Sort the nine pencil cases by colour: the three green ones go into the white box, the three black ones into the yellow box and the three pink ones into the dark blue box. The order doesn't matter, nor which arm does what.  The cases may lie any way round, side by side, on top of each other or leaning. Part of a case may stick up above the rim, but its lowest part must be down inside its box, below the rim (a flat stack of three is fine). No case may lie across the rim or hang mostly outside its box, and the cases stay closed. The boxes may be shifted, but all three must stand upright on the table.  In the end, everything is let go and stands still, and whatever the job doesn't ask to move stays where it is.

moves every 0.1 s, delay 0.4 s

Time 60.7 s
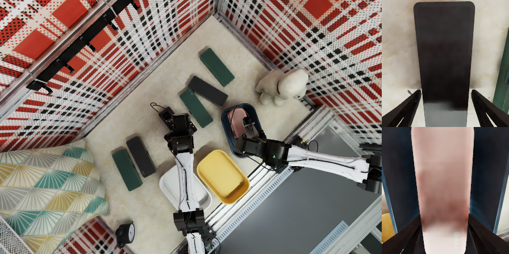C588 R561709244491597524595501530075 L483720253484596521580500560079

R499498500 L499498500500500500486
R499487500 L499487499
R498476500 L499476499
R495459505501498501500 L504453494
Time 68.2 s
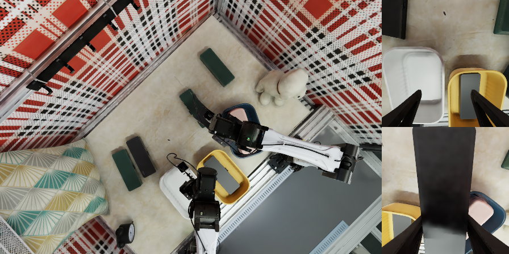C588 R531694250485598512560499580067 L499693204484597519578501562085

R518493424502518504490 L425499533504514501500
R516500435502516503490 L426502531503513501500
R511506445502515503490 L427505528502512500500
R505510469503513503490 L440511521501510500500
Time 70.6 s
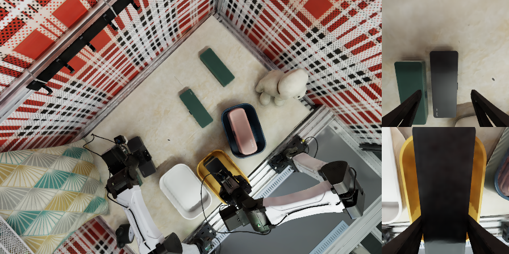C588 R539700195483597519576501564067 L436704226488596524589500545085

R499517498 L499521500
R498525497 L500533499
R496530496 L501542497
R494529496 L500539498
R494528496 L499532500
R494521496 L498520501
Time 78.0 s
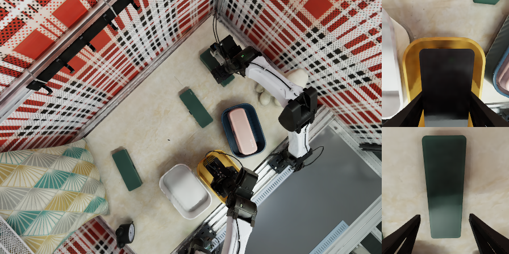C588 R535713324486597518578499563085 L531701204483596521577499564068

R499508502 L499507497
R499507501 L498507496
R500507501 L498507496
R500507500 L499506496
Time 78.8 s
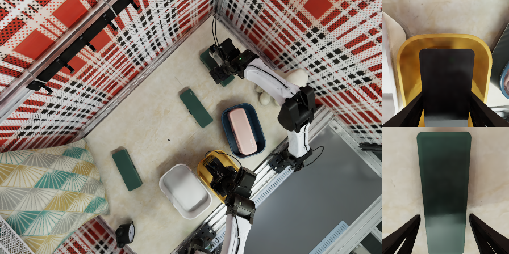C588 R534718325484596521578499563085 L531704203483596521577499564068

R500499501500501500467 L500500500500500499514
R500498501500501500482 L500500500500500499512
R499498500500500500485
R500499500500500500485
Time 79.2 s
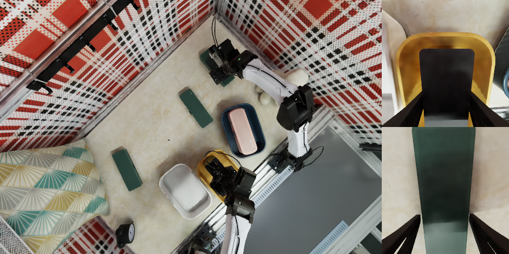C588 R534720325485597520578499563078 L531705203483596521576499564068

R500499500500500500485
R499487500 L500488499
R500475500 L500477499
R499450497 L493456499
R498430494 L487437500
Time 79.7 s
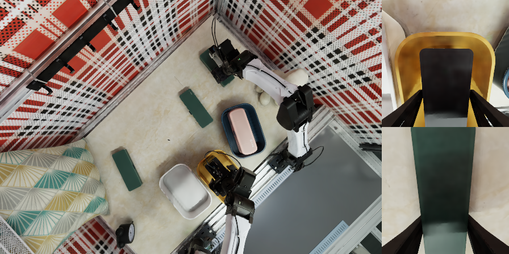C588 R534720325485597520578499563068 L531705203484596521576499564080

R494422471 L461443497502502500500
R492421449 L436457493501504501500
R488437422499501501490 L417480488498506502500
R482449408 L414495488497509503500
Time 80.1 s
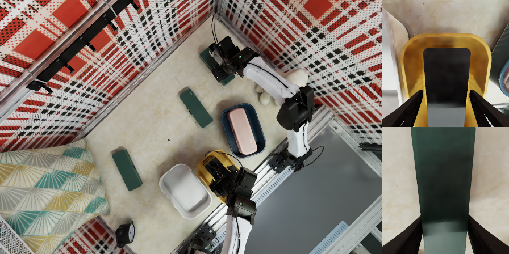C588 R534714326485597519578499562068 L531700203484597520576500564080

R482468405499502502490 L417502490497513502500
R482480411500503502490 L420501495499516502500
R483487416501505503490 L421497500502517501506
R482487419502506504490 L422496503504518501506
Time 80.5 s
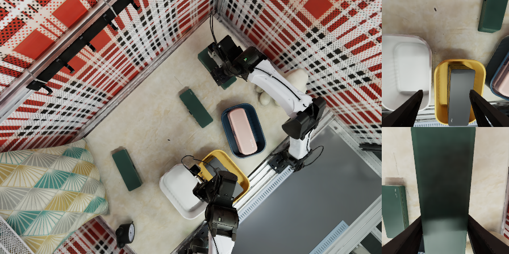C588 R530695312484597519577500563068 L510688203484596522574497567080

R479484420503506506490 L422497504504519501505
R478482421503507507490 L420498506503519502500
R479483421503507507490 L418498509503518502500
R481485421503508506490 L417497509504517502500
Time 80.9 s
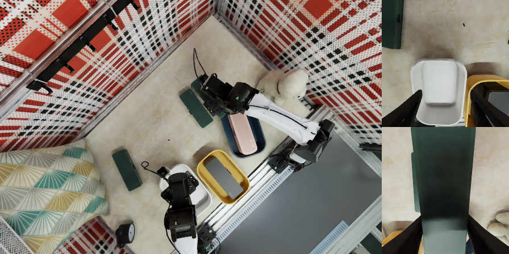C588 R523693280486598514575501566068 L481690199485597518577501563084

R483486420502508505490 L419502508504516502500
R484486420502508505490 L421508506503515502500
R482487422501508504490 L439521505502514501500
R481492423501508503490 L454530506502512501500
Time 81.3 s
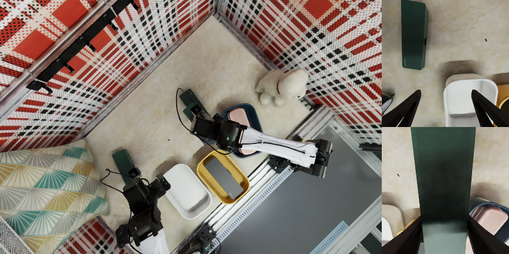C588 R514692252484598514574503567068 L454692197487597519583500556087

R483497423501508501490 L476529506502510500500
R485497423502508501490 L485521510504508501500
R486496423502507501490 L490508511505505502500
R487495424503507500490 L492502508504503502500
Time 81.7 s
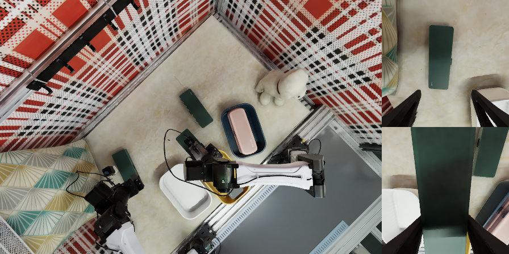C588 R507689223480597513574507566068 L429698197488597521587500549087

R492508440503507499490 L494502505503502501500
R498522456504506498490 L496502503
R509528484505506496490 L496503503
R506523497505505498490 L497503503
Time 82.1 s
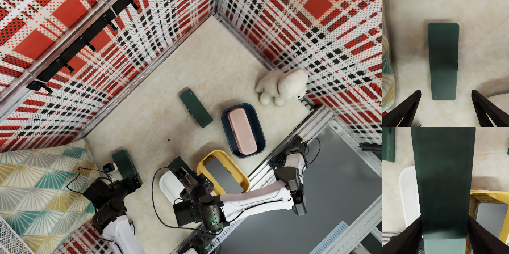C588 R498690193478597511575510565068 L425704198489597522590500544087

R502509505504504501490 L497503502
R498498505503503503490 L499502501
R496492505502502504490
R498491505502502503490
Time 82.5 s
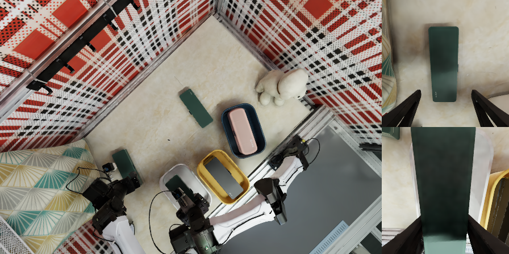C588 R496698176481597512576507564068 L425704199489597523590500543087

R498491505503502503490
R499491505503501503490
R499491504502501503490
R499492504
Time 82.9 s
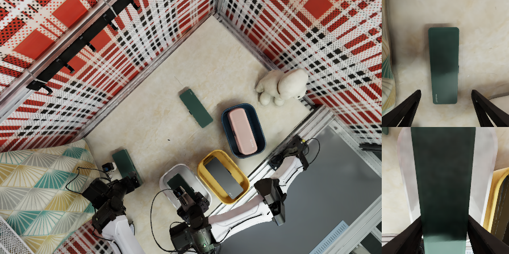C588 R497701176482598513578506563068 L424705199489596524591499542087

R500493502
R500493501
R500492500
R500492500
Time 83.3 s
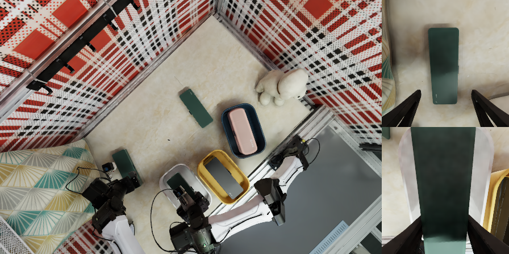C588 R496701177481597515578506562068 L424705199489596524591499542087

R500494500
hold
R500502499
R500503499
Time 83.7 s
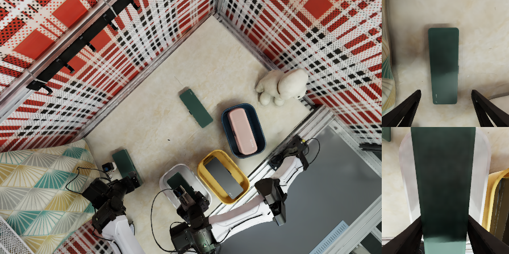C588 R496700178480597516578506562068 L424705199489596524591499542087

R500503499
R500503500
R500503500
R500503500
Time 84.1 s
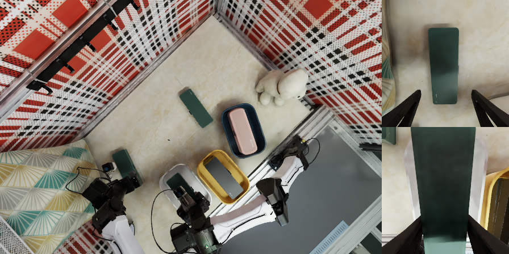C588 R496698178479597515578507562068 L424705199489596524591499542087

R500503499
R500503499
R500503500
R500503500
R500503500
R500516499501500498490 L499510500
R499530499502500497490 L498521500
R499545499503500496490 L497531501
R499555500504500495490 L495537503
R498553500504500495490 L494535504
R497545501504500497490 L494531504
R497530501503500498490 L493519505502499503500
R499520502 L493512505502499503500
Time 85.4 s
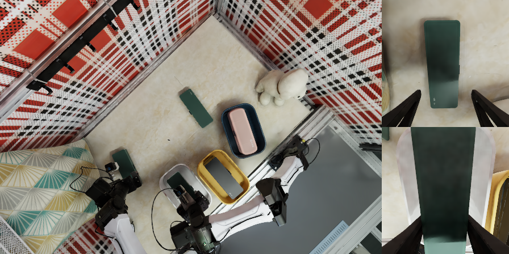C588 R496704178481597516578505562068 L425710198490597524591499542087

R499513501 L493507504
R501511502 L494505503
R502511502 L496505502
R503511503502500498490 L497506501
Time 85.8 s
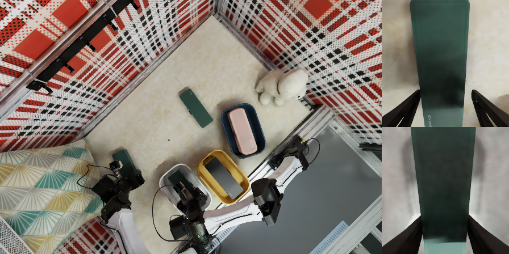C588 R496716178484597518579501562068 L425718198490597523591499542087

R503510503502500498490 L497506501
R503510503503500498490 L497506501
R503508503 L498505500
R502507502 L498502500
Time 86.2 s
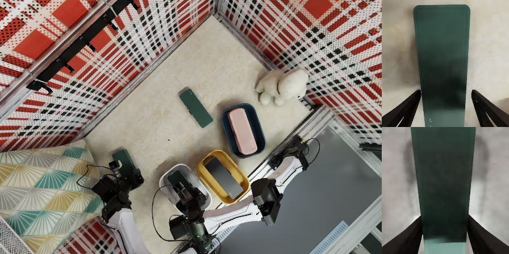C588 R495716177483597518579502562068 L424719199489596525591500542087

R502504500501500499514 L498499501500500501465
R501501500500500500514 L498499500500500500465
R500500499500500500511 L499499500500500500481
L499499501500500500485
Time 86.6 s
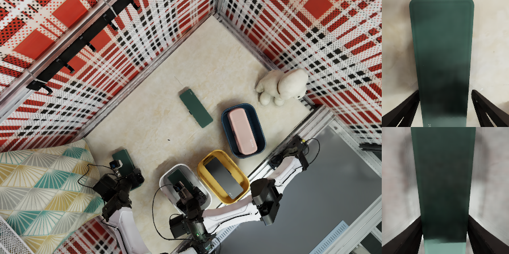C588 R495718178484597519579501562068 L424720199489596524591499542087

R500498498 L499499500500500500485
R500498499 L499499500500500500485
R500487499499500501500 L500489500
R500476498498500502500 L500478500
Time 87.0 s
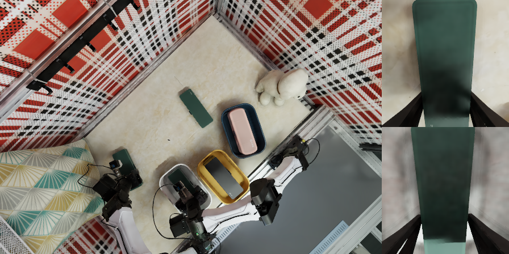C588 R495719178484597520579500562081 L424720199489596524590500543068

R500452498497500505500 L505457499
R500429498496500508500 L510438497501499501490
R501414506496501510500 L531430490501497501490
R502405514496501511500 L550425485502496502490
R507427542500501505500 L570440480502494501490
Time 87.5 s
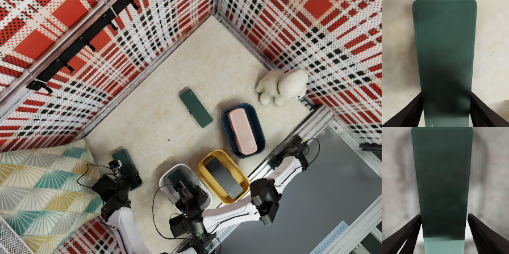C588 R495718178485597520579499562081 L424719199490597523590500543068

R511455566503501498500 L584461477501494499490
R514483588505501494500 L588483474500492498490
R513496596506501493500 L584493473499490499490
R510497591504499498506 L580495474500488500490
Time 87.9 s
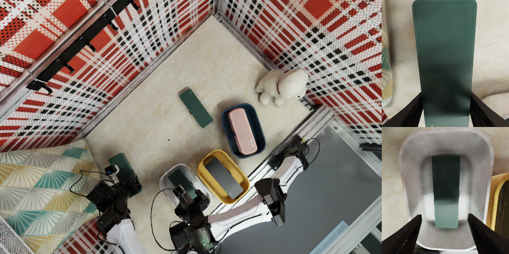C588 R495699179478596517579507561081 L431701196487596524589500546068

R504491583502497505506 L577494476502487501490
R502488581501495508500 L574495475503487501490
R500486581502495510500 L573496474502487501490
R497488583502495510500 L561504476501488501490
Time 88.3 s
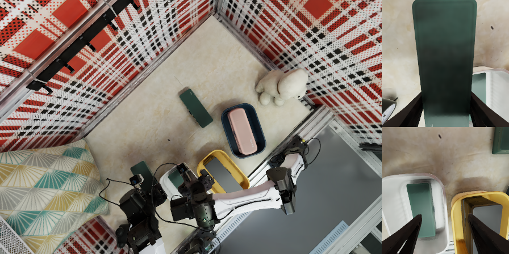C588 R501696206489597523583496556082 L459695188489597522587499549068

R498491584502495509500 L549511478501488501490
R499494582502494508500 L527518482500489501490
R500495579502494508500 L512518488501490501490
R498499567501493508500 L501509496503493502490
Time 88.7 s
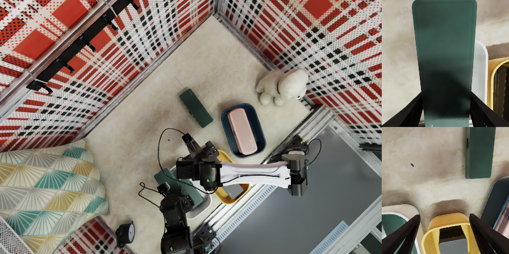C588 R506698234490596526584495554086 L485694182487596523585498553068

R496502556501492508500 L499502500504496502490
R493507534500492507500 L498498501504498503490
R492511518499493505500 L499498500503499502490
R490509504499493504500 L499498499502500502490
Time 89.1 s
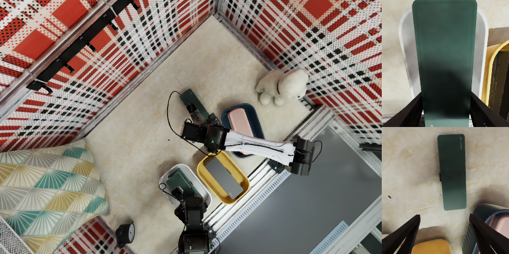C588 R509701262489595528585495552086 L496700177487597519580499560068

R491507499499494503500 L500498498
R494504499498496503500 L500498498
R495502499498497503500 L500499498
R495502499498497503500
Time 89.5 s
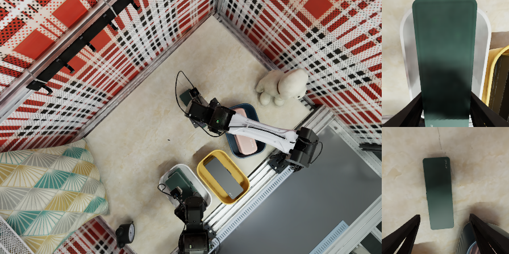C588 R510703275485594530584497553086 L495700177486597520578499562068

R496502499498497502500
R497501499499498502500
R497500499
hold
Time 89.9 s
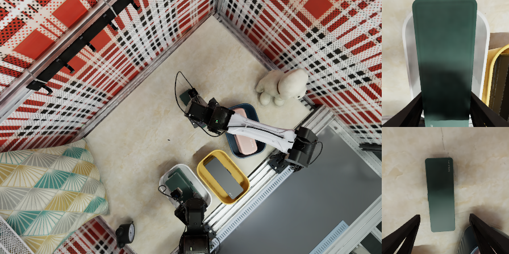C588 R509704275483594529583497555086 L495700177484596522578499562068

hold
R500498500
hold
hold
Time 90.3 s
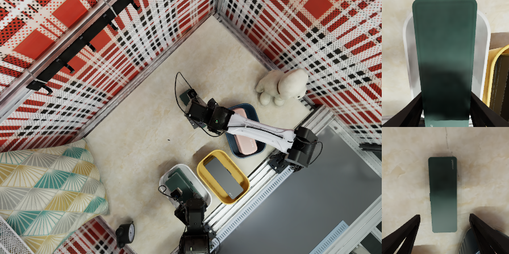C588 R508705275481594528582499557086 L495700177484596522578499562068

hold
R501498501
hold
R501498501
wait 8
R500509500 L501508501
R500519500 L501516502
R499529501 L501525502
R496533503 L501528504
R494532503 L500524506
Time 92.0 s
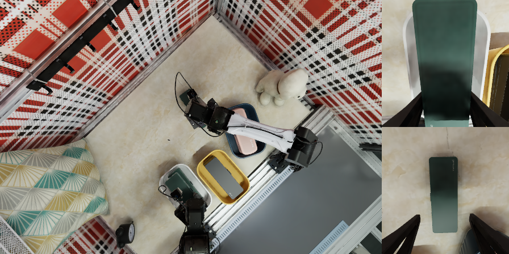C588 R508705275481594528582500557086 L495700177484596522578499562068

R493532503 L500518508
R494527503 L499510508503500500490
R495521503 L499506507
R496515502 L499503505
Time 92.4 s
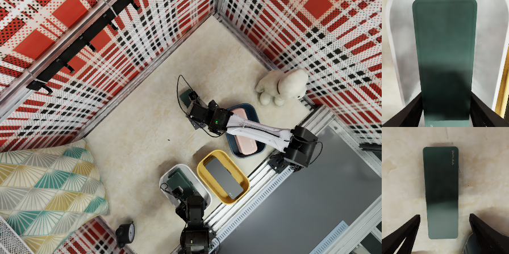C588 R510711274481594527582499557086 L496708175484597519579501562068

R497513502 L499502503
R498513501 L499502501
R499513501
R500513501
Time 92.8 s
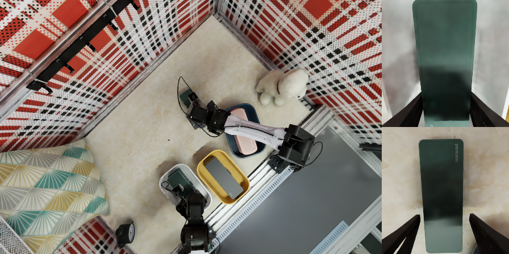C588 R509716274480594528582500557086 L496712177484597521579499561068

R500513501
R500512500
R500507501
R499501501500500500466 L501500500500500500514
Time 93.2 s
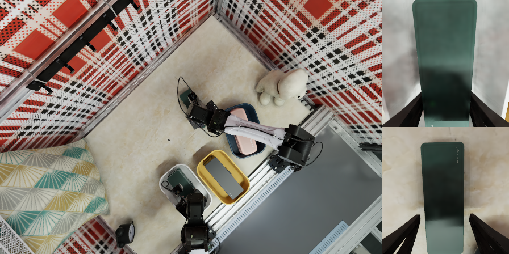C588 R508716274479594528582501557086 L496712177484596522579499561068

R499498501500500501466 L501500500500500500514
R499499501500500500482 L500500500500500500512
R499499501500500500485
R499499501500500500485
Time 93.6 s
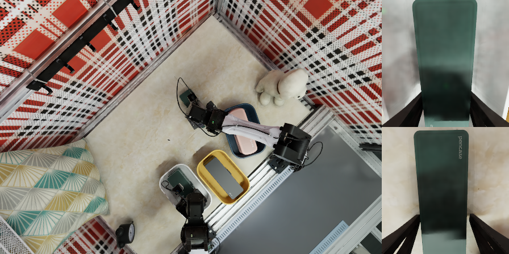C588 R508720274481594528582500557078 L496712177484596522579499561068

R499498501500500500485
R500487501 L501490499
R500475500 L500481499
R500450500 L496459498
R500427500 L492439500502499501500
R500410496500500502490 L474433496503499501500
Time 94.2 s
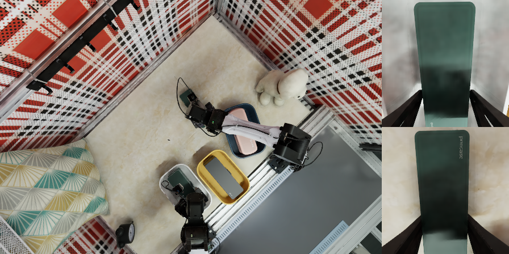C588 R508720274481594528582500557068 L496712177484596522579499561081

R503400491500499503490 L456438487501498502500
R505423464 L438459478498497502505
R508452439498499500490 L434472477497500502505
R507482414497498498490 L432484480498503502505
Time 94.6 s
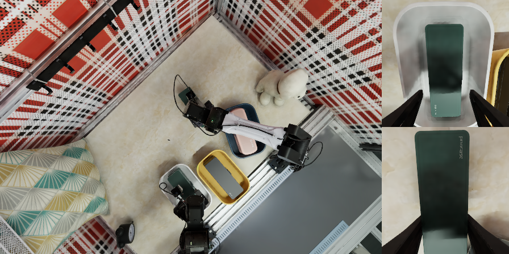C588 R507710275482595527582499557068 L494700179484596524579498561081

R502496403497499498490 L431490486500505502500
R500499407498501500490 L430493492502507502500
R499496414499504502490 L429493497504507503500
R498495418499505503490 L436493502506507504500
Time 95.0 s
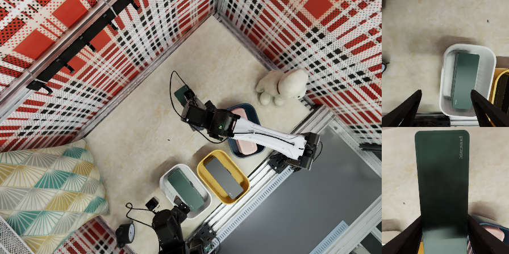C588 R504688267478593528581502559068 L472687174478595523571499570085

R497498418499506503490 L444495504506507505500
R494500417500505502490 L462499506505507504500
R493504417500505502490 L474502507505506504500
R495505419500505500490 L486498508505505503500
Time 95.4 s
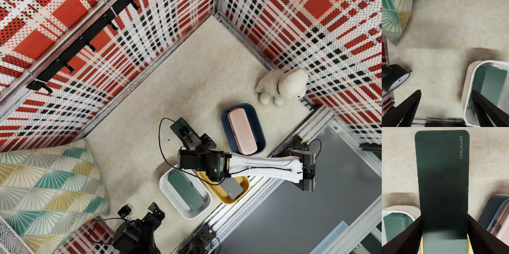C588 R502690234478595523577502564068 L449688167478596520569501572087

R497505421501506500490 L491495508505503503500
R499508432501506500490 L494495506504502502500
R503512444502506499490 L495496505503501501500
R508517469503506497490 L496496505503501501500
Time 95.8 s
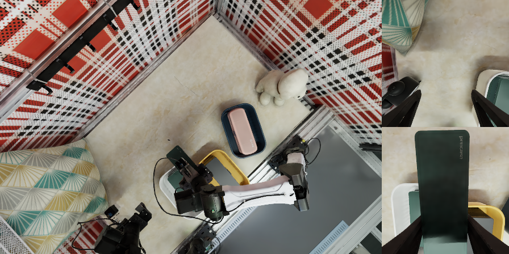C588 R498691205475594521576506565068 L438690167478595522572501569087

R507517488503505497490 L496496504
R508510501504504498490 L496496504
R506503504503503499490 L497496503
R504501504503503500490 L498497502
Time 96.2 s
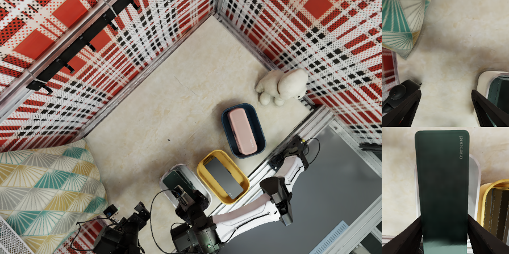C588 R494695180473594519576509565068 L437690168477594524573501568087

R503499505502502500490 L498497502
R503499504503502500490 L498497501
R503499504503502500490 L499498500
R503498503
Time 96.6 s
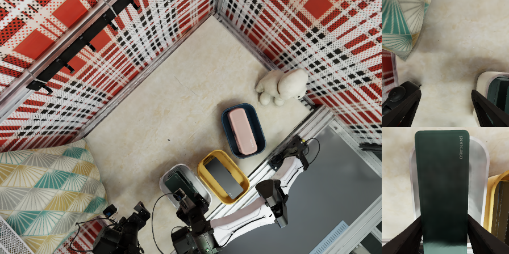C588 R495699177475595520577507563068 L437690168477594526574500568087

R502498504
R502499502
R502499501
R502499500
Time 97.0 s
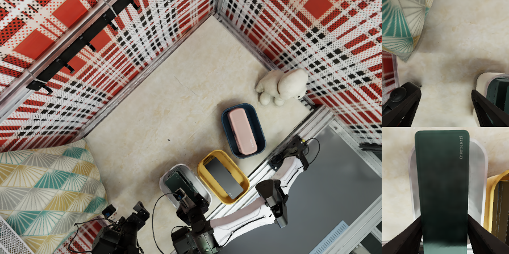C588 R495699178475594522578506562068 L436689169476593526574500568087

hold
hold
hold
hold
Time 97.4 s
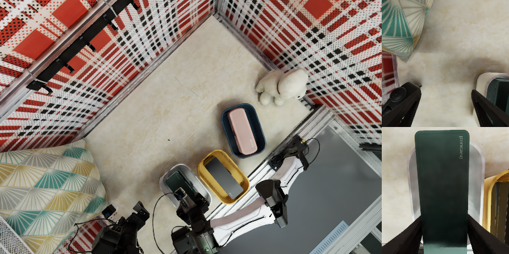C588 R495699178475594523579506561068 L436689169476593526574500568087

R500503499
R500507498
R500510498500499499490
R497509497
R496508496
R497510496
